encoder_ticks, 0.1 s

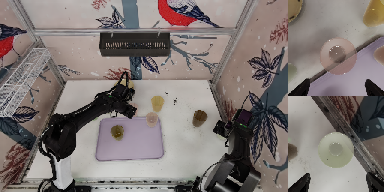R joints -35 75 51 -37 0 0, 261 -489 113, 39 -28 -88, -58 -82 1, 88. L joints -32 113 91 -39 0 0, 416 44 110, 41 -24 -88, -52 -85 0, 87. Camera -113 -54 881, 64 0 -77, 0 -100 0
1652,2899,2631,1629,2046,2046,88,1686,3329,3086,1602,2049,2045,87

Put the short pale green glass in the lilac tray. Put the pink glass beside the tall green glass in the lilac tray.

1651,2900,2636,1631,2041,2044,91,1686,3329,3087,1605,2050,2047,88
